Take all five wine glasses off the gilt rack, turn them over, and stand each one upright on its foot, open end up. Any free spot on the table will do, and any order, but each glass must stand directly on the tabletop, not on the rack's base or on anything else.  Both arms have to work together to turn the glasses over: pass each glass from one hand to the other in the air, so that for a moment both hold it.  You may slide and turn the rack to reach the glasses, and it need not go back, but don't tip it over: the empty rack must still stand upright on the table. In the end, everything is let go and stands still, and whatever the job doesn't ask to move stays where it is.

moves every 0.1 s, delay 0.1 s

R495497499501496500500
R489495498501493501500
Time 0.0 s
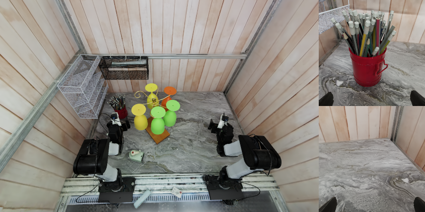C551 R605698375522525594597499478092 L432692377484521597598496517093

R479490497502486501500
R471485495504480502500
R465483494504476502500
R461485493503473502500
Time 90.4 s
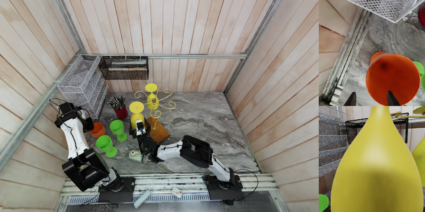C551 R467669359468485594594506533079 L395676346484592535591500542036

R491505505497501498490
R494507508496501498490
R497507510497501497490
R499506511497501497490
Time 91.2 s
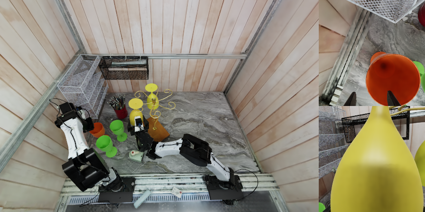C551 R465670364470490595594510531079 L395676346484592535591500542036

R515500498495500500490
R518495495494501502490
R521490493494502504490
R524490492494503504490
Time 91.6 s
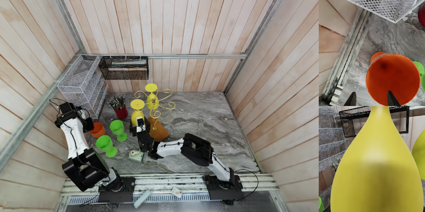C551 R467673364469494595594510532079 L395676346484592535591500542036

R527489490496503503490
R529488489498504502490
R529487487501505500490
R527485485503505499490
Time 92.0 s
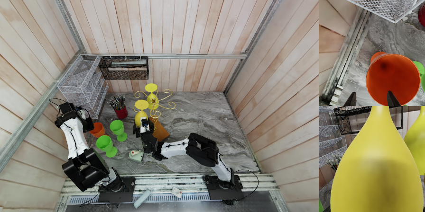C551 R473674362469498595594512531079 L395676346484592535591500542036

R522484480505504498490
R517483475506503496490
R508483473507503496490
R502483474507503495490
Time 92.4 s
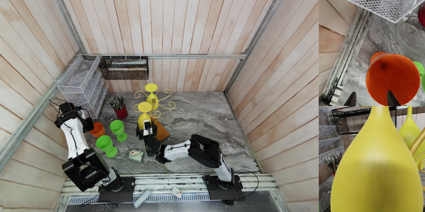C551 R477674358471496596595509529079 L395676346484592535591500542036

R496485476506503496490
R494489481505503496490
R492493485504503496490
R493496487503503496490
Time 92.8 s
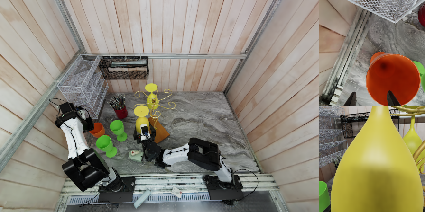C551 R475671351471492595595504530079 L395676346484592535591500542036

R495496488502503497490
R496496488502503498490
R497495489501502498490
R497496489
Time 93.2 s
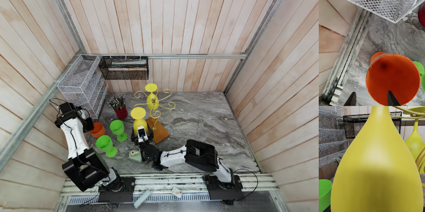C551 R472671348472491595596502529079 L395676346484592535591500542036

R497497489
R496497490
R498499492501502498490
R500500494501502497490
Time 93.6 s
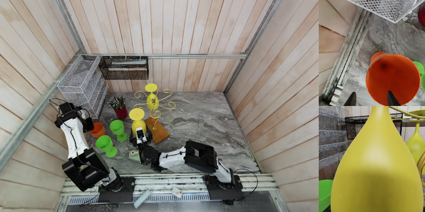C551 R471670347472490595596502529079 L395676346484592535591500542036

R502500495501502498490
R502498495
R502497495
R501498496
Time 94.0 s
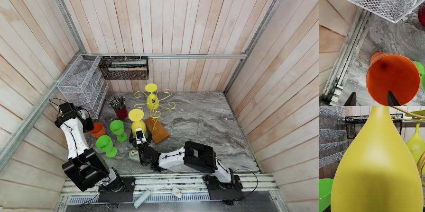C551 R471670346472490596596500528079 L395676346484592535591500542036

R501499497
hold
hold
hold
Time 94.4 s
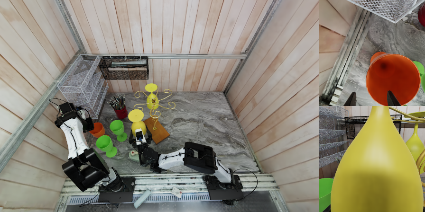C551 R471670345473490596596500527079 L395676346484592535591500542036

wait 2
R505496491499499499490
R510493483
R518489472498498498490
R525480466498499499490
R528473467498499500490
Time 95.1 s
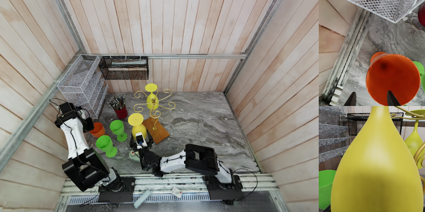C551 R473671339471492595596496529079 L395676346484592535591500542036

R532475470496500502490
R535483472495501502490
R537490472494501502490
R528494481495501502490
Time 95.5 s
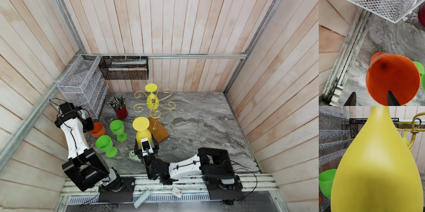C551 R480665329469494595595498531079 L395676346484592535591500542036

R531497484492501505490
R536499485489502509490
R539500483488501510490
R538492484486502513490 L510494499503502500500
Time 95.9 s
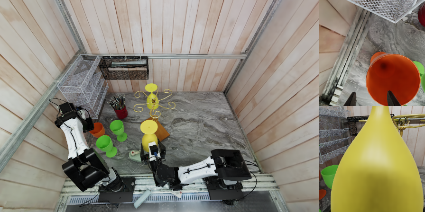C551 R489662321468499595595505532079 L395676346484592535591500542036

R536490488483502515490 L519488499506504500500
R532484492481502515490 L538476497512509499500
R528477494480502515490 L554468496517513498500
R524473497479502514490 L566464495520516496500
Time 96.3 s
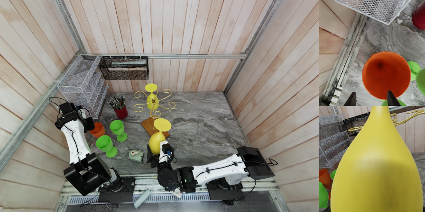C551 R497655316466509594591527530079 L400671346483589542592499538036

R523474499478501513490 L570465495520517495500
R522480502479500510490 L564473495517515494500
R522487503482500508490 L556480495514513493500
R522491506484500506490 L548484496512511493500
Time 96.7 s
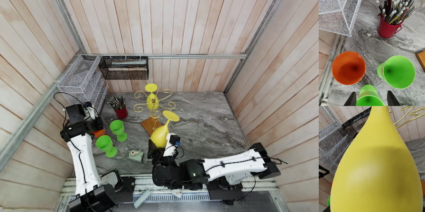C551 R499643315463521591584549523079 L418657345491577563598494521036

R518496506488500503490 L534491498508508494500
R517491509488500505490 L534488499508508495500
R517486511488500507490 L536485499510508496500
R517480512487500510490 L542480499513510496500
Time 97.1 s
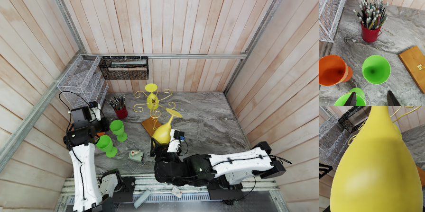C551 R501642315460530586581555518079 L430652344500571571599489511036

R516482510490501509490 L529484498511506497500
R516484510490500509490 L526483499511505498500
R515486512489499508490 L528483501511505498500
R516484515488499510490 L536480501513507498500
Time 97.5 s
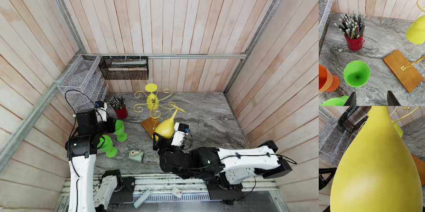C551 R503637318456535583575565512079 L441645342509561579599487499036

R515485512491499509490 L525485502510504498500
R515485511491499509490 L522483502511502498500
R514485513490498510490 L523480502513502498500
R514484517488498511490 L533475500515505498500
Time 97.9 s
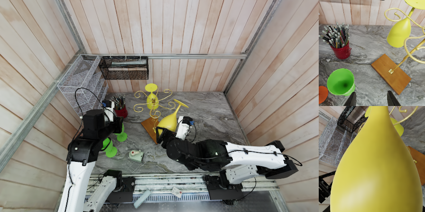C551 R505633321452539579570571508079 L451640342517554582598486489036

R513486513490498510490 L523481502512502498500
R512484511490497511490 L520480503512501498500
R511485512490497511490 L521477503513501498500
R511483515489496513490 L531473501515504498500
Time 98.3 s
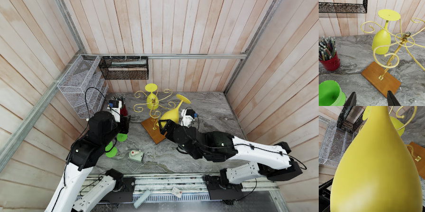C551 R508630327447542574563578500079 L462633340526543586597488477036

R511485512491497511490 L523477502513502497500
R509483510491496512490 L521476504514501497500
R507481511491496514490 L523473504514501496500
R506480514490496516490 L533471501516505497500
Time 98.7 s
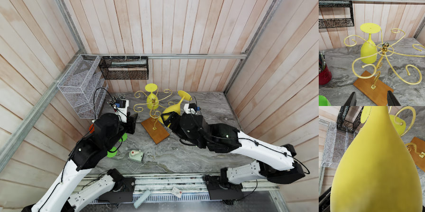C551 R509628332442544569556583493079 L472627340533533588594490468036

R507482511492497513490 L525478502512503497500
R504479509492496515490 L524476503513503497500
R502476510492495516490 L526474501514504497500
R501476512491495516490 L530472499515506498500
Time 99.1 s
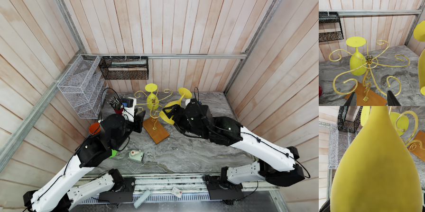C551 R510625338437545564548587486079 L481621340540523589592492461036

R500479510493496514490 L526476499513505498500
R493479511491494516490 L524476500513504498500
R488478515488494518490 L526474498514505497500
R488479515489495517490 L520479497511504498500
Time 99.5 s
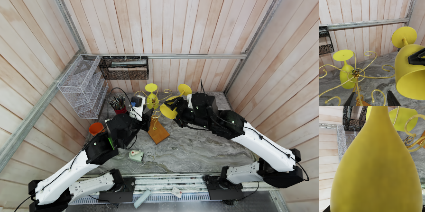C551 R510620342430541558537591480079 L491616340546514588589497454036

R490481508492495514490 L510484498508502497500
R493484502495495512490 L501489499505500497500
R495483502496496511490 L500492498504500498500
R496484503497498509490 L500494498503500498500
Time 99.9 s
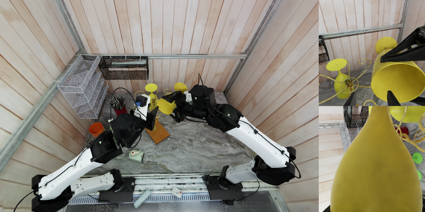C551 R507618346424539552528592473079 L495612340549508587587499451036

R498486503498499507490 L500495498
R500488502499500505490 L500497498
R502490502500500504490
R503490502501500504490
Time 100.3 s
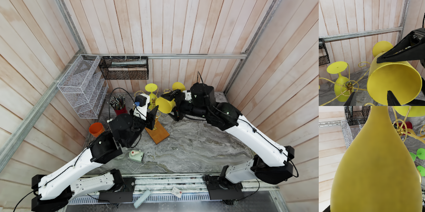C551 R506617346422537550525592471079 L495611339548505587587499452036

R503491502501500504490 L501502500
R503492502501501503490 L501503500
R502494500 L501502500
R502495499 L501502500
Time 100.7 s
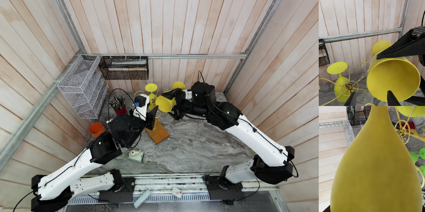C551 R506615347421536550523593471079 L495611339549505587587499451036

R502496499
R502496499
R503497499
R503497499
R502497499
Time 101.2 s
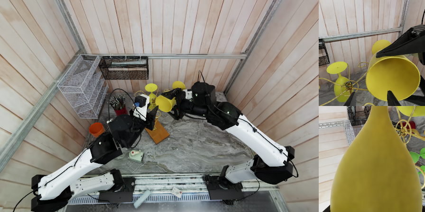C551 R506615347421535550522593471079 L495611339549505587587499451036

R501498499
hold
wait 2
L500503508501503500500
L500505515502505499500
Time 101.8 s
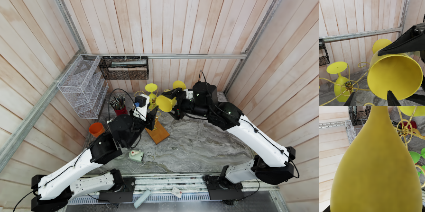C551 R506614347421534551522593471079 L495611339549505587587499451036

L501504514502505499500
L507499511502506498500
L513493507502506497500
L513493509502505498500
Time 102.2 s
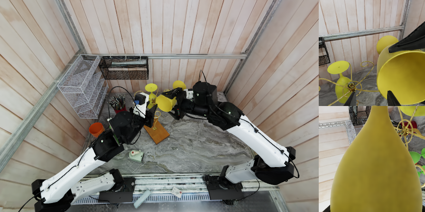C551 R506614347421534551522593471079 L495614344550506587587499450036

L509493509502503498500
L505489507503502497500
L503486505504502496500
L503485506504502496500
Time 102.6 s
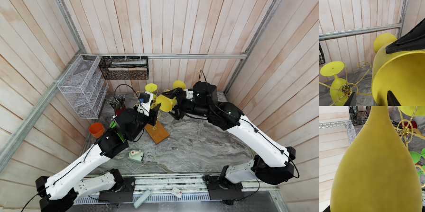C551 R506614347421534551522593471079 L498616347551507586586499449036

L503486507503501497500
L504487507503501497500
L502486504503501497500
L500484502504501496500
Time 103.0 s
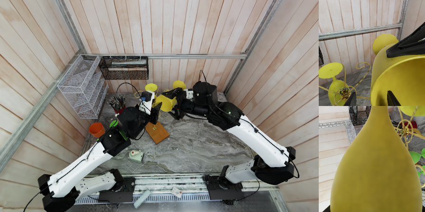C551 R506614347421534551522593471079 L499616349552508585586499448036

L498483501504501496495
L498484501503501497495
L498485501503501497490
L498485500503501497490
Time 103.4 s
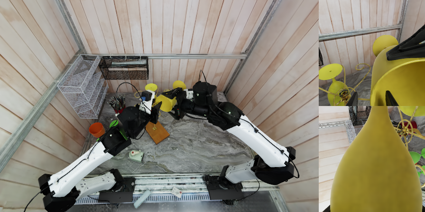C551 R506614347421534551522593471079 L499616349552506585586499448031

L499488500503501498490
L500493500502501499490
L500496500501501499490
L500498500500500499492
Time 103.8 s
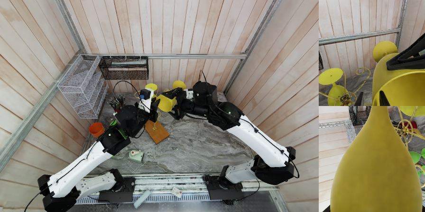C551 R506614347421534551522593471079 L499613350552504585585498448015

L500499500500500500493
L499500500500499500495
L499501501500499500495
L498501501
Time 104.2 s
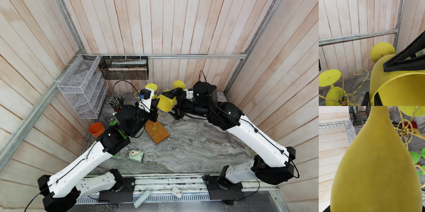C551 R506614347421534551522593471079 L500612349554503584584498446004

L498501501
L498501501
L498501501500498500505
L498501501
L498501501
L498501501
L498501501
L498501501
L498501501
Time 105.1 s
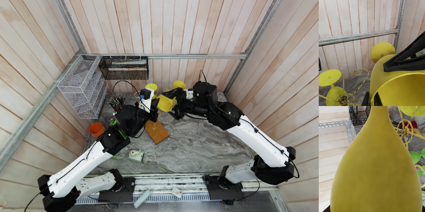C551 R506614347421534551522593471079 L500612349554503584584498446004

hold
hold
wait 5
R501501500499500500514
R501501500500500500513
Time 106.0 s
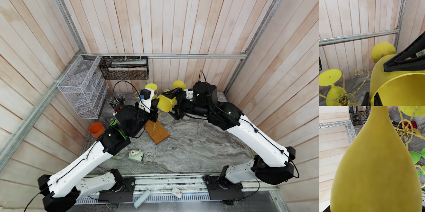C551 R506614347421534551522593471080 L500612349553503585585498447004

R500501500500500500510
L504499497500504500500
L506499496500505500500
L506499496500505500500
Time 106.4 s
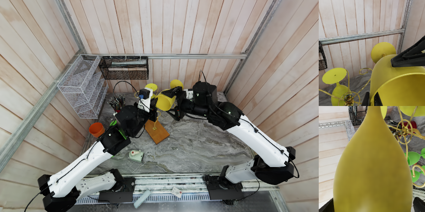C551 R506614347421534551522593471091 L498613350549503587587498451004

R506498496 L506499496500505500500
R512496492 L505499496500504500500
R523491485 L503499498
R531488479 L501499499
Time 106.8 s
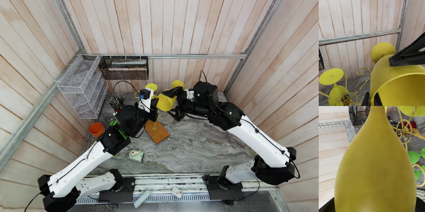C551 R508613346421534551522593471091 L499613350552503585585498448004

R532490479 L498498492498502501500
R528494481 L495497486496502502500
R524504491501497498500 L492496478493503503500
R522511498504495497500 L490493474492504502500
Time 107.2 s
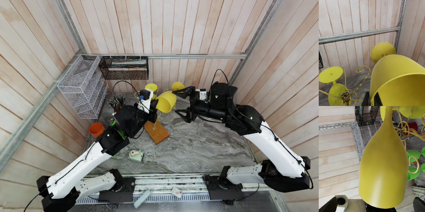C551 R518607341421531552519594473091 L498613348553506584585499447004

R519522511511492497500 L491496472491504503500
R513525519517488498500 L491502473489504504500
R503517516517488500500 L495507481490503504500
R496511517520485501500 L495510484490502505500
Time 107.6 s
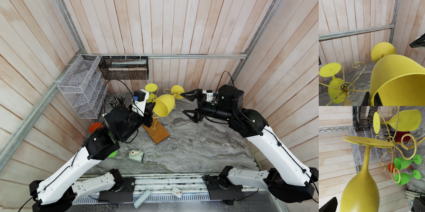C551 R527616346422531554523595478091 L495609340558511581582497442004

R493507519524483502500 L495510483490502505500
R496506518522485502500 L496507484491502504500
R496508521524486502500 L495504483492502504500
R493510523526485502500 L494505482491502504500
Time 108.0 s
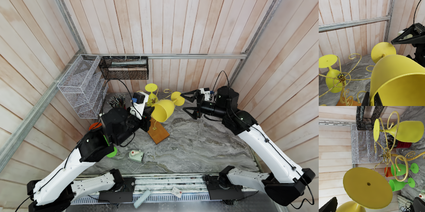C551 R528622354417524550524597494091 L495610335560519578579496439004

R492511520523486501500 L495506484492501504500
R493515524523487501500 L495507485492501504500
R493514525526486501500 L495508486492500505500
R495511520523488501500 L495507489493499504500
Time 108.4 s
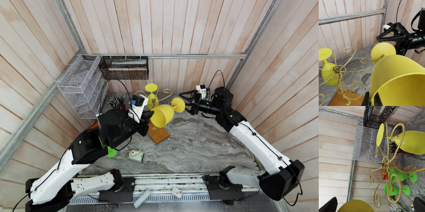C551 R528628363412515545523596514091 L494610329563526573576494436004

R494514522524487501500 L496508490492499505500
R493514522527486501500 L496512491491498506500
R495511517524489501500 L496510493493498506500
R494517518524489500500 L497512492492498506500
